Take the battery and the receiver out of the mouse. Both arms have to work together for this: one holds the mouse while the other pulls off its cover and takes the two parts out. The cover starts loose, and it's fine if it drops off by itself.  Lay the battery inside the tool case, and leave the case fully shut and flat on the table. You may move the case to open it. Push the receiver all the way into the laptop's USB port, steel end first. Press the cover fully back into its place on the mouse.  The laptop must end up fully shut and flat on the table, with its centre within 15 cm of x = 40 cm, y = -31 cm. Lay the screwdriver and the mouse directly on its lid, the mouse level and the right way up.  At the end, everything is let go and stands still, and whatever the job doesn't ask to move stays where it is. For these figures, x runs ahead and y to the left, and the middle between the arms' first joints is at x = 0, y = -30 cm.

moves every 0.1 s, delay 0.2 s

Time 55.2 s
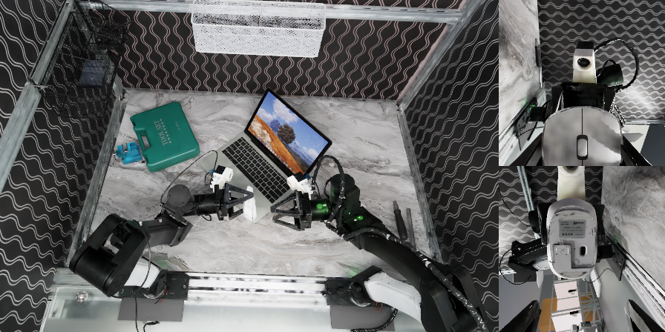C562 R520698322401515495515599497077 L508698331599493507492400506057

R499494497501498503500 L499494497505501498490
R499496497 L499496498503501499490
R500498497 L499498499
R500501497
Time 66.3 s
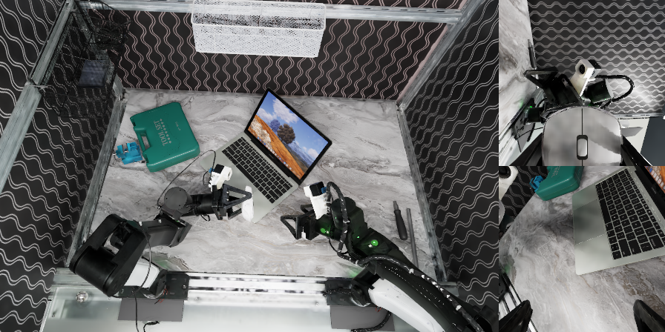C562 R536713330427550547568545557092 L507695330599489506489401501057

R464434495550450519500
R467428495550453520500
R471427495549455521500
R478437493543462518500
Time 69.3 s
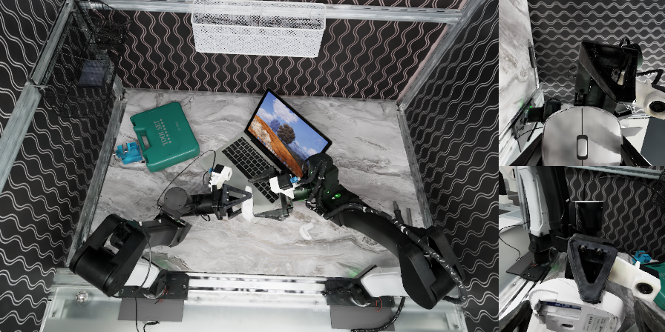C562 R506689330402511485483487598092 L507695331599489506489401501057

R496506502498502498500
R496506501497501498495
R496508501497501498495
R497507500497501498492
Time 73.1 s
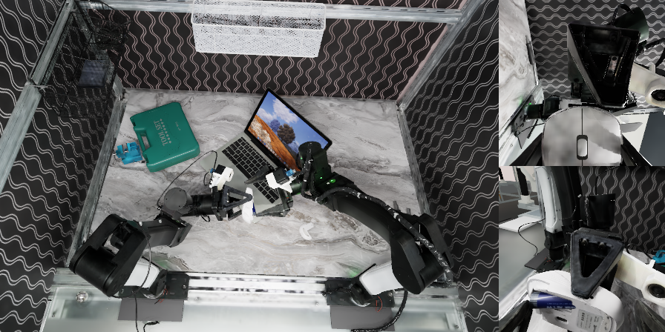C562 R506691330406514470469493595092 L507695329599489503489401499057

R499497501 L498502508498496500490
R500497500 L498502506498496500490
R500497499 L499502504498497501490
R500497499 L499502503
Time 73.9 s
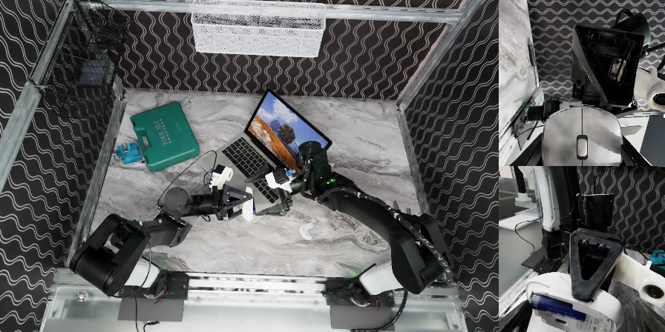C562 R506691331405515472470491595092 L507696330599490505489401501057

R520494489479502498495
R514496482465504495495
R509500478454507493492
R506500481449509491492
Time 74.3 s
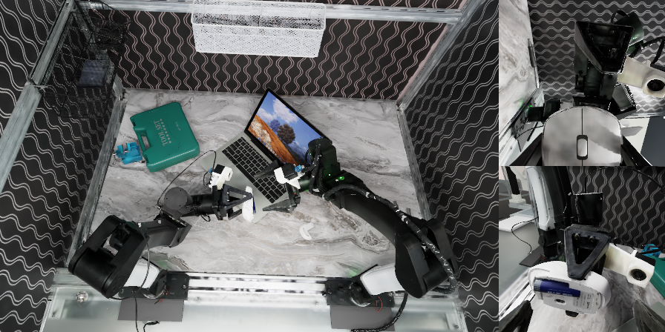C562 R511690333404515476476498597090 L507695330599490506490401501057

R504498485447511491492
R502497487447512490492
R502499486446512490492
R502500487445513489492
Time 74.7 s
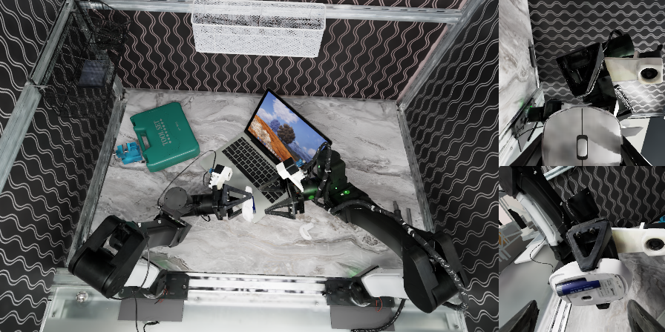C562 R514691329403512480487542590079 L507695330599490506490401501057

R502502488445513489492
R502504488445514488492
R503506488448513489492
R503509488449512489492
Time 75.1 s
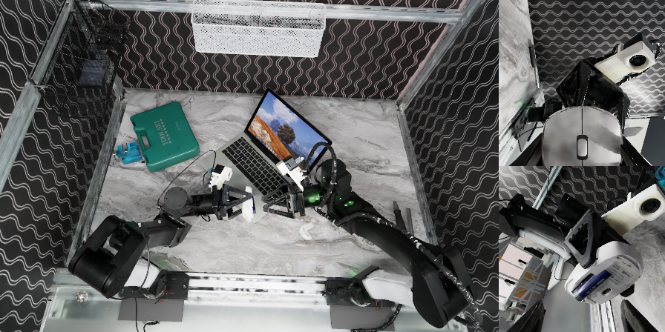C562 R514690326401512487502581559067 L507695330599490506490401501057

R503511490457510490492
R503513491463508491492
R503512492475506493492
R503510493484503495492
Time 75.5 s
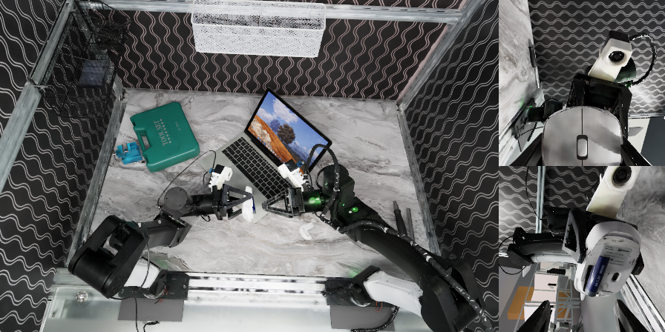C562 R514689323401514493513597521056 L507696330599490506490401501057

R502509493490501497492
R502508494493500498492
R502507494495500499492
R502506494496499499492
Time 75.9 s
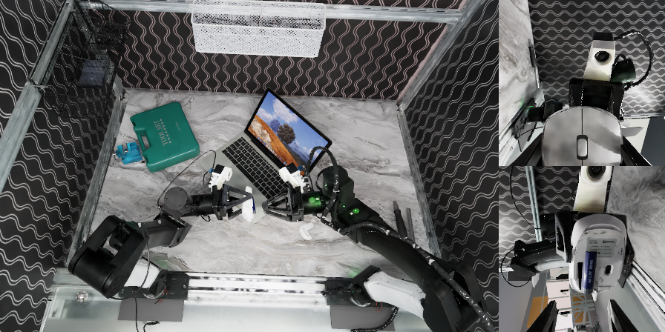C562 R514691323402517495517598506045 L507696330599490506490401501057

R501505494497499499492
R501502496499499500492
R500501497500499500492
R501501498500500500495
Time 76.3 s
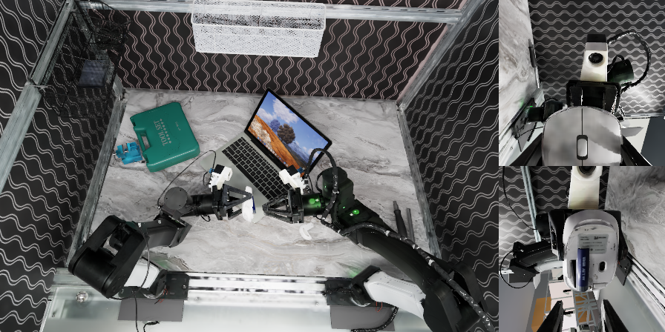C562 R515692322402518494518598502033 L507696330599490506490401501057

hold
hold
hold
hold
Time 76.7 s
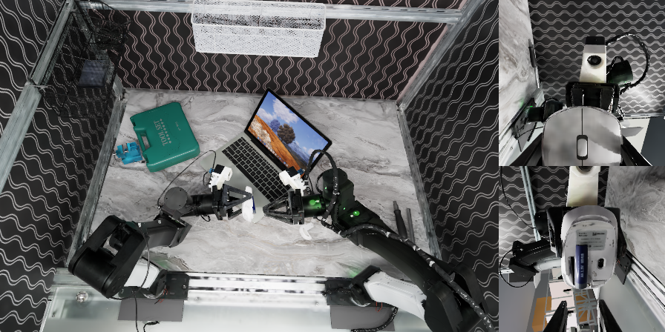C562 R515692321402518494518598502028 L507696330599490506490401501057

hold
R496500500
R492501499501499500500
R488502499
R486502501
R486501504
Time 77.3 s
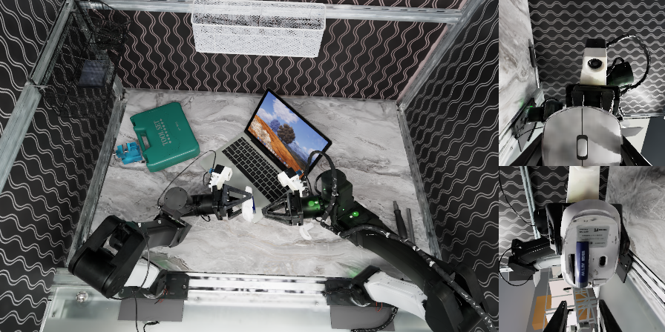C562 R514692320402518493518598502028 L507696330599490506490401501057

R488499506502502502500
R489498507502502502500
R490497507502502502500
R492498506
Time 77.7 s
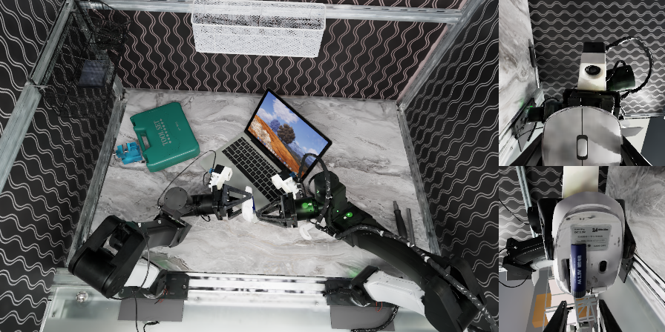C562 R510694319402519491518598502028 L507696330599490506490401501057

R493497506
R494497506
R495497506
R496497506
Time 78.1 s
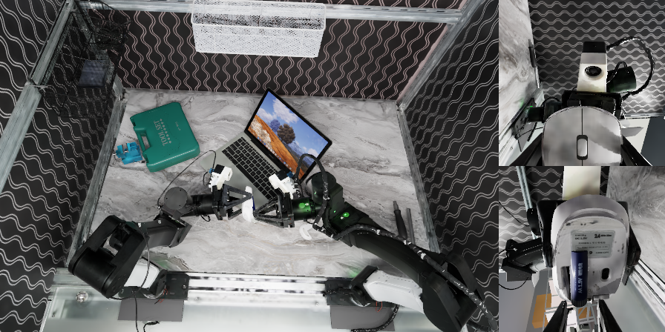C562 R508694319402518492518598502028 L507696330599490506490401501057

R497497506
R497497505502502501495
R497497505501501501495
R498497504501501501492
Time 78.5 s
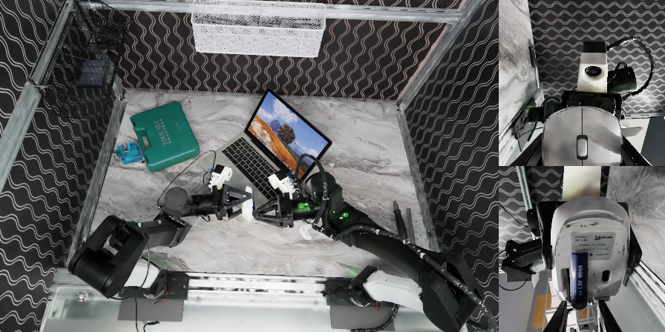C562 R508694319402518492518598502027 L507696330599490506490401501057

R498497504501501501492
R499496503501501501492
R499497502501500500492
R500498501501500500494
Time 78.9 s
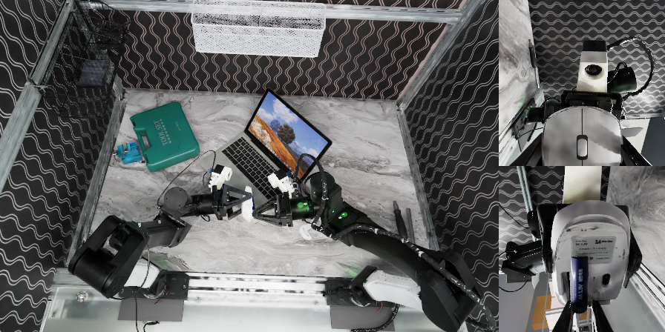C562 R508694320402518493517598502017 L507696330599490506490401501057

R500499501500500500495
R500499501500500500495 L501500498
R500499501500500500495 L501500498
R503499500500500500506 L501500498
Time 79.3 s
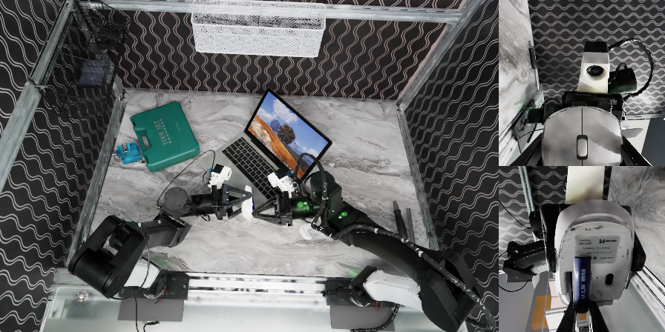C562 R507693320402517493517599503013 L507695331599490507490401500057

R506499499
R513498496
R520497494
R527497491
